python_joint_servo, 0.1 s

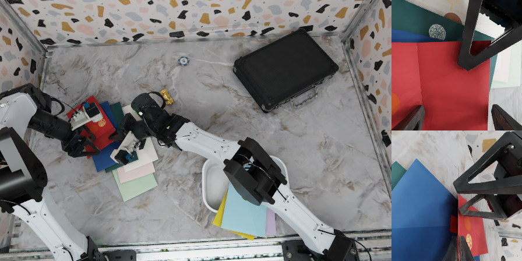R joints 50 154 124 -3 -36 -87, 359 275 49, -3 90 -43, 40 41 82, 1. L joints 19 128 95 -79 31 80, 341 335 43, -17 -60 -78, -77 -41 48, 72. Camera 51 38 828, 38 -2 -93, -5 -100 0
right.servo_j([0.868, 2.692, 2.162, -0.049, -0.637, -1.512])
right.gripper.move(0.001)
left.servo_j([0.325, 2.239, 1.657, -1.387, 0.543, 1.401])
left.gripper.move(0.072)

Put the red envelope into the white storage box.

right.servo_j([0.855, 2.608, 2.137, -0.091, -0.656, -1.770])
right.gripper.move(0.000)
left.servo_j([0.360, 2.061, 1.595, -1.391, 0.521, 1.441])
left.gripper.move(0.086)
